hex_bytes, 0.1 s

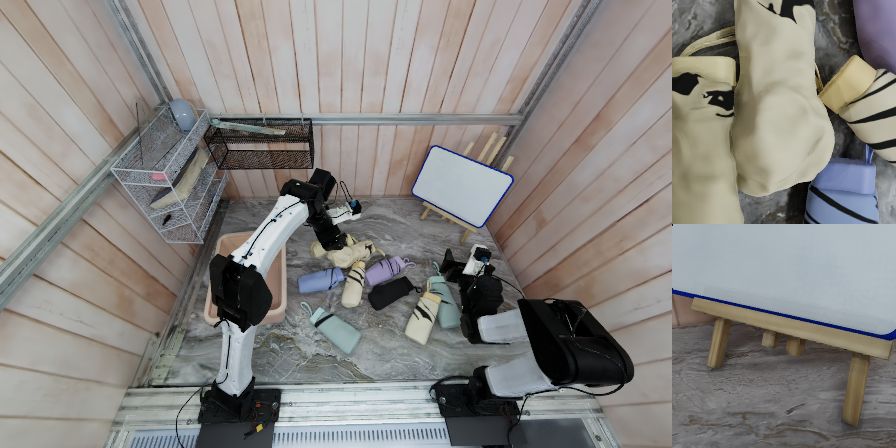R 404 671 422, 20 9 97, 98 2 -21, 85. L -4 620 459, 36 92 17, 38 2 -93, 78. Camera 800, 0 77 63, 100 0 0

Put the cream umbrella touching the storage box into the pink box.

8008008008008008000008627FF84B80480680315C
